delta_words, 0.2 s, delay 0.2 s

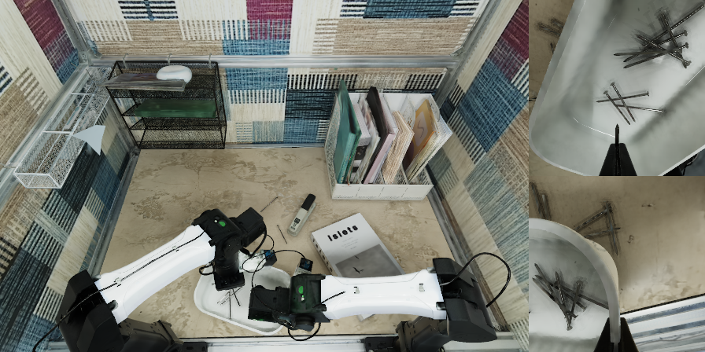R 61 787 203, -4 96 28, 94 13 -32, 5. L -87 747 261, -2 100 -3, 23 -2 -97, 2. Camera 886, 0 78 62, 100 0 0

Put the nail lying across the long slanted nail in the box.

R right 0 tipaway 0 close 5 L left 2 down 53 near 8 tipaway 1 tipright 1 open 16
